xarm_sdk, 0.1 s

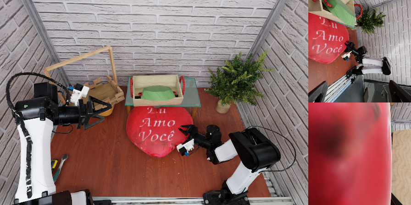R 328 -141 74, 63 73 -28, 16 23 96, 64. L 244 196 374, 31 -88 -37, -13 -42 90, 94. Camera -129 61 883, 63 -7 -77, -7 -100 4
right.set_servo_cartesian([327.5, -141.5, 73.6, 106.1, 1.8, 139.8])
right.set_gripper_position(577)
left.set_servo_cartesian([244.5, 195.6, 374.5, 112.4, -14.2, 13.8])
left.set_gripper_position(850)

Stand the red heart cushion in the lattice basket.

right.set_servo_cartesian([318.2, -139.9, 80.4, 105.4, 2.2, 140.2])
right.set_gripper_position(207)
left.set_servo_cartesian([244.3, 195.5, 374.4, 112.4, -14.1, 13.8])
